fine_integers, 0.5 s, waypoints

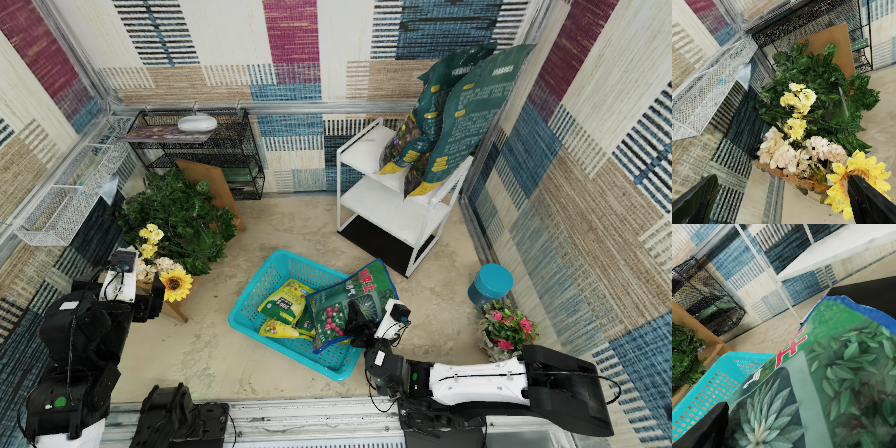R 208 -137 158, 98 16 -14, 6 -84 -54, 77. L 213 351 349, 92 26 -28, 10 -87 -48, 94. Camera -105 -58 893, 62 -1 -78, -3 -100 -1
20793,-13713,15792,-20254,4275,-16735,7698,21253,35068,34944,-21848,2676,-15116,9360

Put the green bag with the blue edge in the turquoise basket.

19861,-17002,22504,-18505,5733,-16101,8997,21178,35106,34934,-21833,2643,-15025,9360
